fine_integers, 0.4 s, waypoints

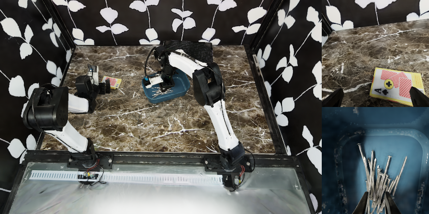R 382 -12 35, -7 20 -98, 95 31 0, 20. L 403 324 80, 92 4 -40, -1 -99 -12, 95. Camera -193 -35 842, 50 3 -87, 3 -100 -2
38170,-1190,3538,-17405,-23996,-1851,1982,40281,32363,8043,-25485,1214,-16629,9460

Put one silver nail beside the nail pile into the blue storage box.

36925,-1311,8951,-17845,-24259,-3940,2100,40297,32359,8070,-25479,1216,-16643,9460
